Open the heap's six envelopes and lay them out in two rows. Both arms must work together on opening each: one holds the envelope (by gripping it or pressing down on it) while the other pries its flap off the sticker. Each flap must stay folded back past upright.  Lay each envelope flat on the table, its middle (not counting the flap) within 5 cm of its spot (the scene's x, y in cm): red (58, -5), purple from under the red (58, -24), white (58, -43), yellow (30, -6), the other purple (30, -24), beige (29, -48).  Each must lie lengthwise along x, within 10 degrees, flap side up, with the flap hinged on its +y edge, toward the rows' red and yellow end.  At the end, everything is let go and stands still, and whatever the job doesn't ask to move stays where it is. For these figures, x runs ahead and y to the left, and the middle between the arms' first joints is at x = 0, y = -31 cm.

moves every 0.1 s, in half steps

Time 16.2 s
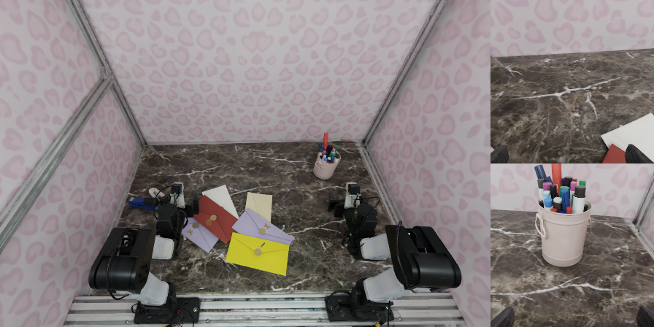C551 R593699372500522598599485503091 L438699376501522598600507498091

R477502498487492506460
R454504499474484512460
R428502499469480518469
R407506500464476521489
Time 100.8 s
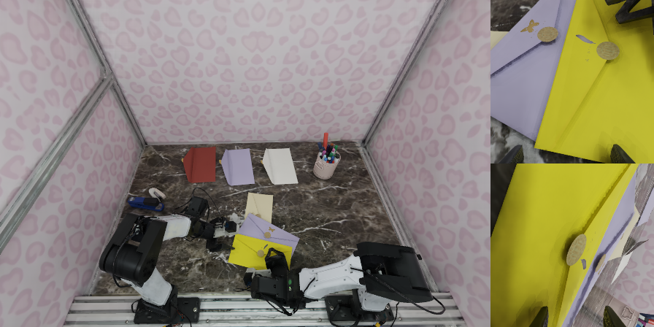C551 R522718319491564576466426558041 L488721336579561498493506400068

R450466511507494533500 L530474550516498487500
R433468507509494540500 L524474544517498486500
R436474508509496537500 L523480540518500488500
R442480509510496534500 L520484535517500489500
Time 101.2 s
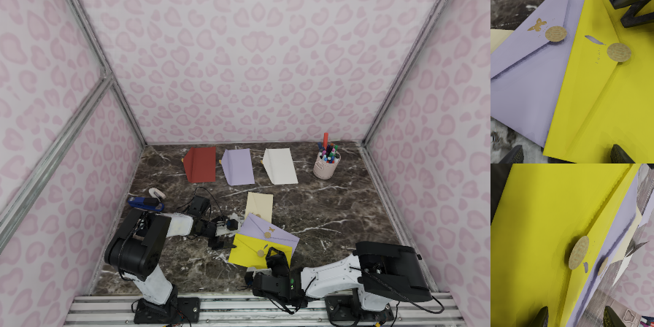C551 R522720320489563577467425557041 L490723339580560499494505400069

R445484507506496532500 L518488531518500491500
R451490505504496528500 L515492531517500494500
R452496503501496528500 L514498529516500495500
R453502501500496526500 L511502528517500496500
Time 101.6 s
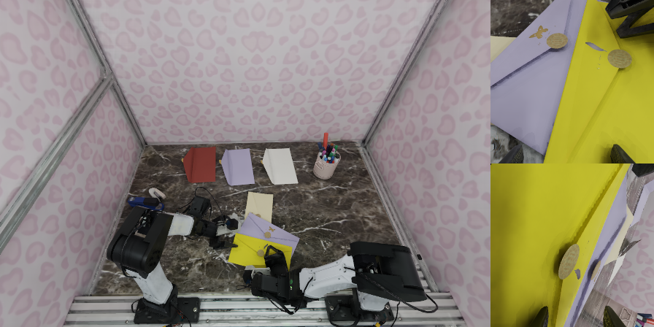C551 R521719322488559580470421554041 L491722339583556498494506400069

R457506499496494524500 L508504528516500499500
R459506495494492523500 L506504527517500501500
R461504492491492520500 L503504527517498504500
R462504489490492518500 L503504527518498505500
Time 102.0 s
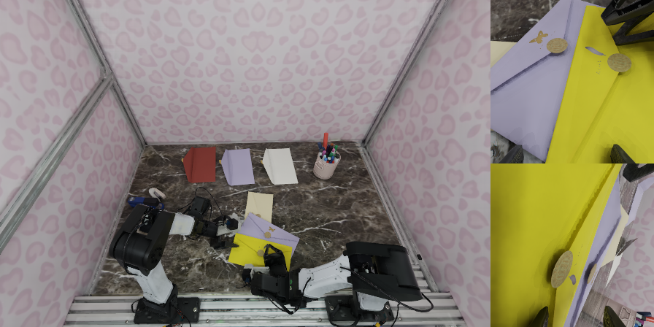C551 R520720323487557581473419552041 L492722339584554498493506400069

R462504489490492518500 L500504526516498506500
R462504489490492518500 L500504526516498506500
R462504489490492518500 L500504526516498506500
R462504489490492518500 L500504526516498506500
R462504489490492518500 L500504526516498506500
R462504489490492518500 L500504526516498506500
R462504489490492518500 L500504526516498506500
R462504489490492518500 L500504526516498506500
R462504489490492518500 L500504526516498506500
R462504489490492518500 L500504526516498506500
R462508489490492518500 L500504526516498506500
R462514489490492518500 L500504526516498506500
R462514489490492518500 L500504526516498506500
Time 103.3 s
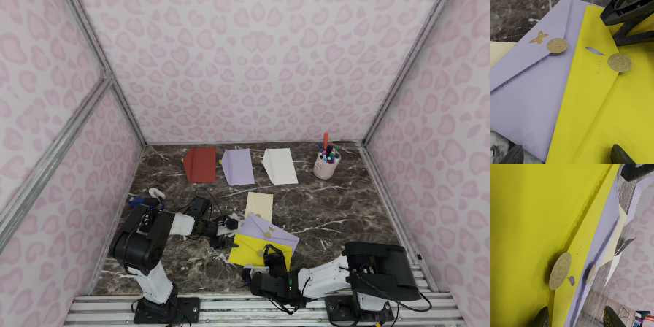C551 R520720323487556582473418551041 L492723339584554498494506400069

R464514488488490518500 L500504526516498506500
R464514485486490516500 L500504526516498506500
R464514485486490516500 L500504526516498506500
R464514485486490516500 L500504526516498506500
R464514485486490516500 L500504526516498506500
R464514485486490516500 L500504526516498506500
R464514485486490516500 L500504526516498506500
R464514485486490516500 L500504526516498506500
R464514485486490516500 L500504526516498506500
R466514484486490516500 L500504526516498506500
R464514485486490516500 L500504526516498506500
R464514485486490516500 L500504526516498506500
R469508489486490516500 L500504526516498506500
R474502493486490516500 L500504526516498506500
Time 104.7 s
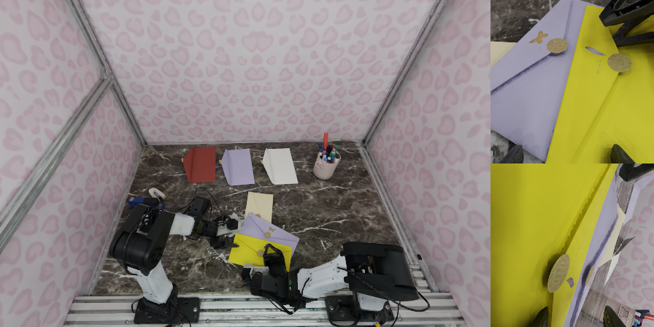C551 R520720323487555583474418550040 L492723339584554498494506400069

R475500495486490516500 L500504526516498506500
R476498496485490514500 L500504526516498506500
R474496505487490513500 L500504526516498506500
R472494516490490514500 L500504526516498506500
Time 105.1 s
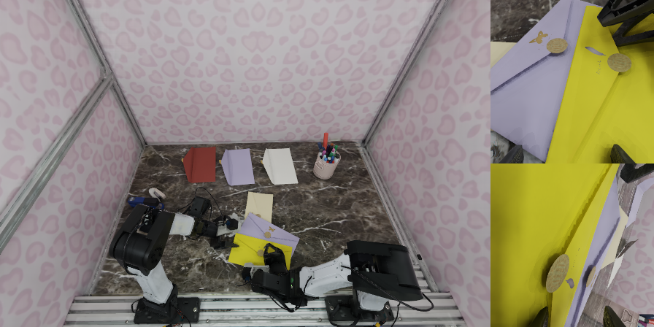C551 R520720324485557581474419553041 L492722339584554498494506400069

R469492522491492513500 L500504526516498506500
R467488526494492513500 L500504526516498506500
R464482525494492513500 L501504523514498507500
R462476527495492515500 L500506522512498507500
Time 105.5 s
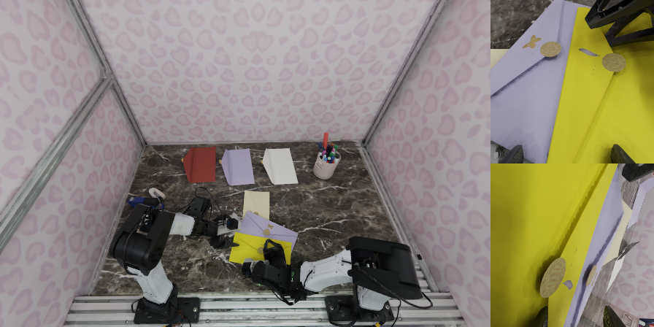C551 R520719328485559579473421554040 L492722340584554499494508401069

R462472527495494515500 L499506520512498507500
R463466524498494516500 L499506520512498507500
R464462521499494517500 L499506520512498507500
R463462517502494518500 L497506518510498508500
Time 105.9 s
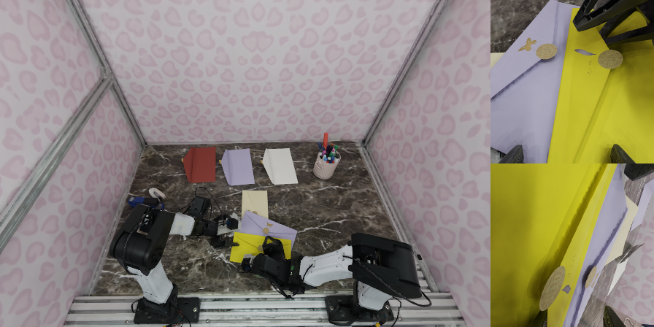C551 R520719330486562577472423557040 L492722340584553499494509401069

R466458517503494519500 L499506517510498508500
R464454518505494518500 L497506518510498508500
R466448522506496520500 L497506518510498508500
R466444522507498519500 L499506517510498508500
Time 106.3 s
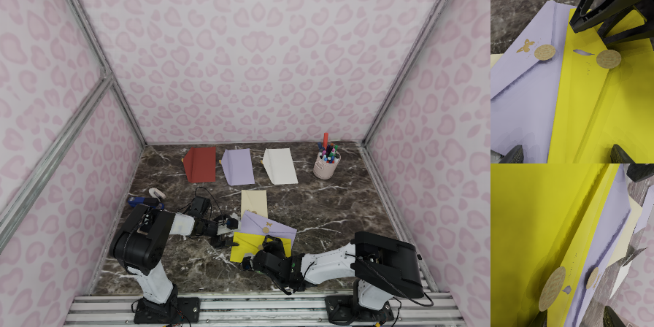C551 R520719331485565575470425559040 L492722340584553499494509401069

R466442522510498520500 L499506517510498508500
R467442519511500521500 L497506518510498508500
R467442519511500521500 L496506517510498508500
R467444519514500522500 L496506517510498508500
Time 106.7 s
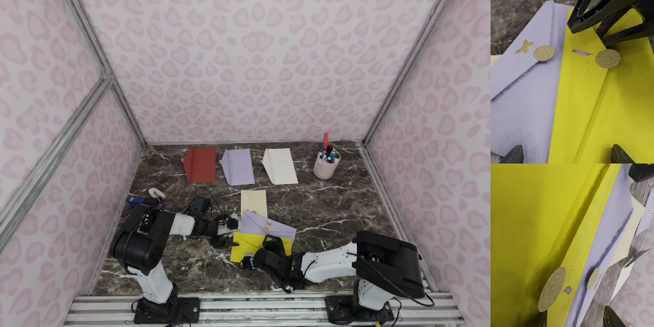C551 R520719332485566574470426560040 L492722340584554499493509401069

R466442517514500522500 L496506517510498508500
R466442517514500522500 L496506517509498506500
R468444516514500522500 L496506517509498506500
R468446516513500520500 L496506517509498506500
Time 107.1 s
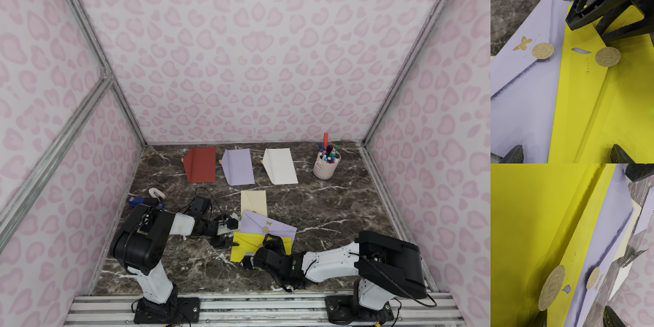C551 R520719332484566574469426560040 L492722340584554499493509401069

R469452515513502520500 L498506516509498506500
R470460512510502520500 L498506516509498506500
R473468510509502518500 L498504516509498506500
R478478507506500513500 L498504516509498506500
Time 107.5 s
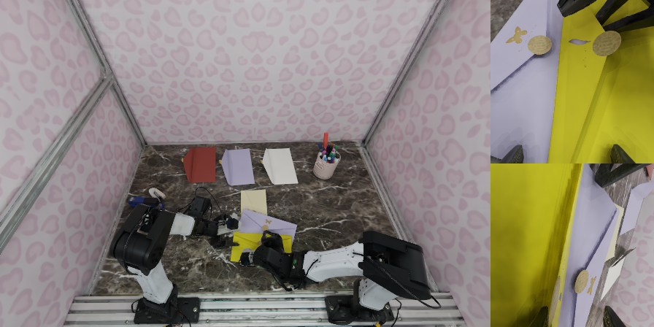C551 R517714334481561577474421556040 L492722340584554500494509401069

R485486503504500509500 L498504516509498506500
R493498497 L498504516509498506500
R500504496 L498504516509498506500
R502506496 L498504516509498506500
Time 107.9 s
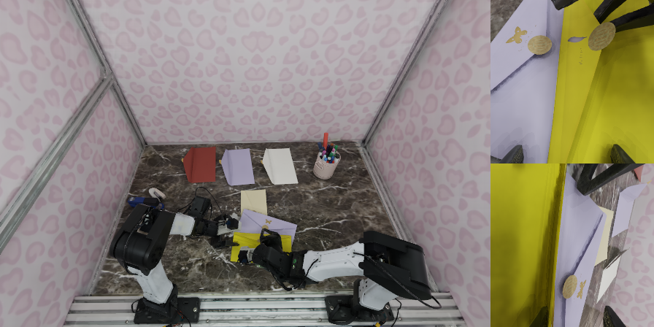C551 R516712335479559578477420555040 L492722340584554500494509401069

R503506498 L498504516509498506500
R503506498 L498504516509498506500
R503506498 L498504516509498506500
R503506498 L498504516509498506500
R503506498 L498504516509498506500
R503506498 L498504516509498506500
R503506498 L498504516509498506500
R503504498 L498508516509498506500
R503504498 L498512516509498506500
R503502501 L498516516509498506500
R502498503 L498518516509498506500
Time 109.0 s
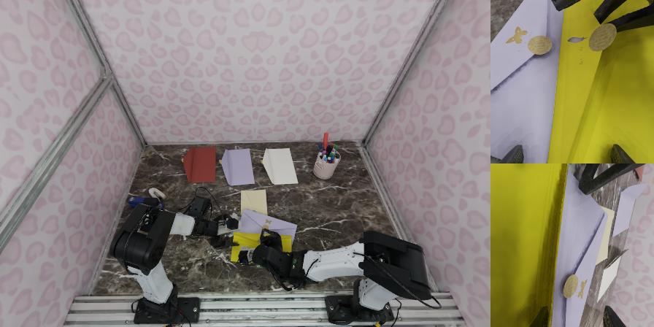C551 R516712334480559578477420555041 L492722340585553499493509401069

R502498511 L498518516509498506500
R501496516 L496518517508496509500
R501496521 L495518515508496509500
R497496521 L494518516508496509500
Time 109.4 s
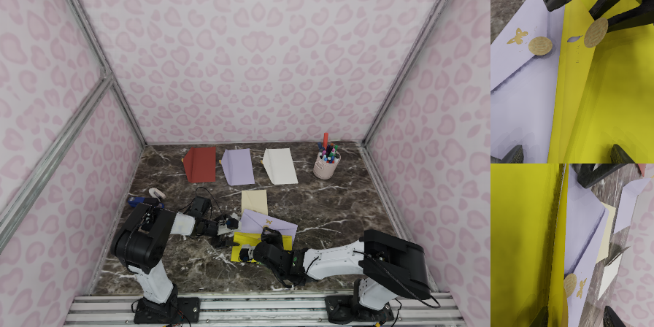C551 R518713336481560578477420556041 L493722340585553499493509401069

R493494519 L494518516508496509500
R492496517 L494518516508496509500
R491498520 L494518516509496511500
R491498515 L494518516509496511500
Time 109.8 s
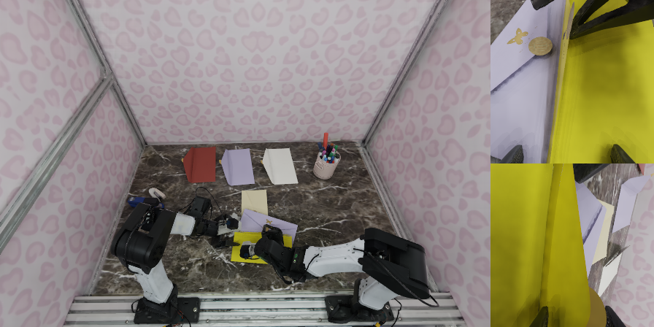C551 R518712339481560578477420556041 L493722340585552499493509401069

R490498511 L494518516509496511500
R490500506 L494518516509496511500
R491502504 L494518516509496511500
R491502504 L494518516509496511500
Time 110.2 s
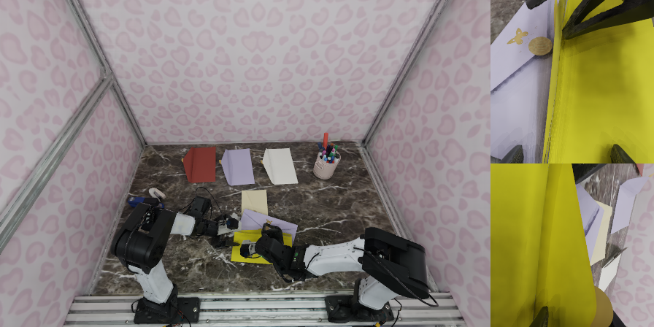C551 R518712340480560578477420555041 L493722340585552499493509401069

R492502503 L494518516509496511500
R495502503 L494518516509496511500
R497502502 L494518516509496511500
L494518516509496511500
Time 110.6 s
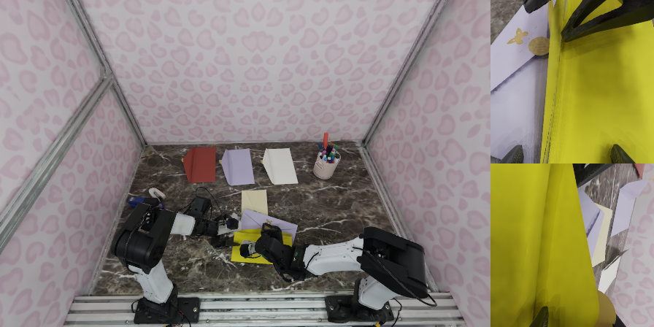C551 R517712340479560577476420555041 L493722340585552499493509401069

L494518516509496511500
L494518516509496511500
L494518516509496511500
L494518516509496511500
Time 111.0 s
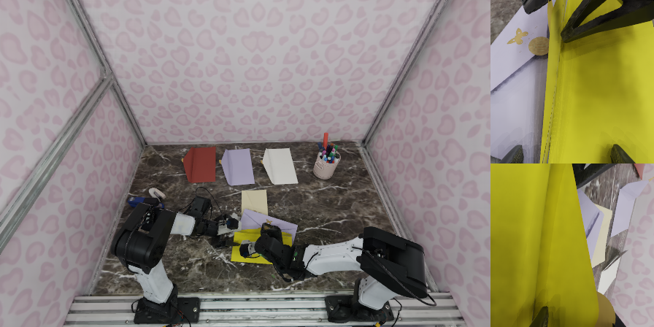C551 R517712340479560577476420555041 L493722340585552499493509401069

L494518516509496511500
L494518516509496511500
L494518516509496511500
R506488472 L495494510509496511500
R513476446500498500500 L497472507509496511500
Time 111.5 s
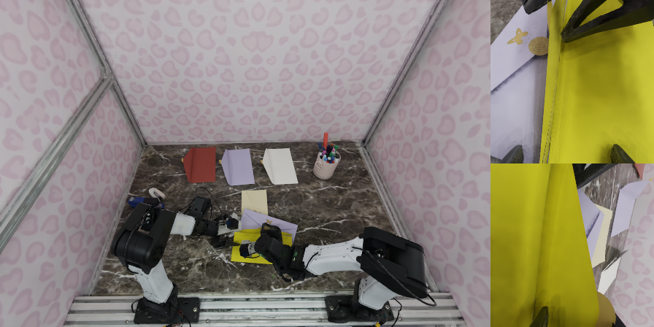C551 R517712339479560577476420556041 L493722340585553499493510401069

R515476450 L497472507509496511500
R507476441501508502500 L514472510506496506493
R504492436501518497500 L535472513503498498493
R499498432498520494500 L546468516504500495500
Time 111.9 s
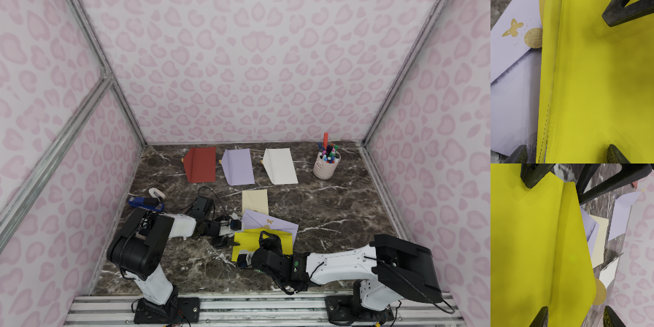C551 R514708330477560577476420555041 L493722340580559501494510401063

R492480439502524496500 L555468522506500494482
R499470446504528495500 L561470525504500495482
R504468455503526493500 L559470529506500494490
R507456460505526492500 L544470528505502504460
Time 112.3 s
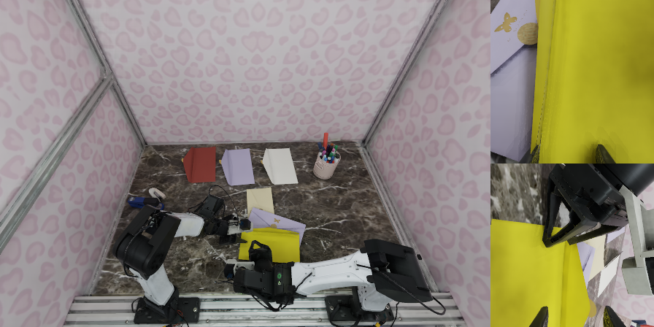C551 R506703320480561577482421558041 L500723340578563500492510401045

R513448465505528490500 L527470523501504513460
R515448471507524488500 L517470515499506517476
R524466482507518488500 L513470509498506508500
R539488494507512486500 L511472502
